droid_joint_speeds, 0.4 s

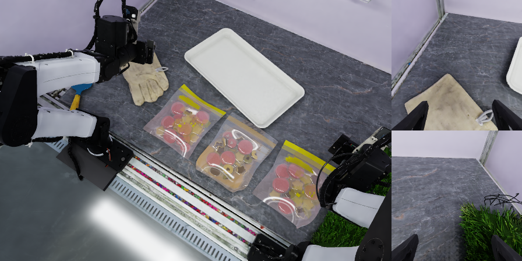R joints 1 90 19 47 14 -1, 375 -344 71, 89 -24 -39, -21 -97 10, 92. L joints 11 63 22 10 -4 -3, 321 376 109, 82 23 -52, 28 -96 1, 80. Camera -89 -78 712, 37 22 -90, 53 -85 1

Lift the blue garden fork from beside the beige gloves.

[0.00, 0.00, 0.00, 0.00, 0.00, 0.00, 0.00, 0.45, -0.30, 0.23, -0.99, 0.27, 0.21, 0.22]
